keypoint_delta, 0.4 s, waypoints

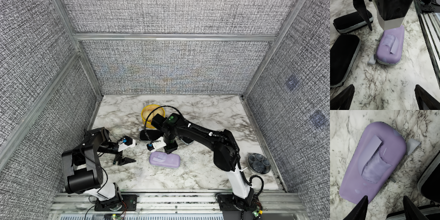R 13 788 371, -10 99 -7, -37 2 93, 53. L -164 772 341, 82 56 7, 8 -1 -100, 91. Camera 877, 0 77 64, 100 0 0

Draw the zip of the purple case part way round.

R502509552518495506482493414 L539524515496481465528483475
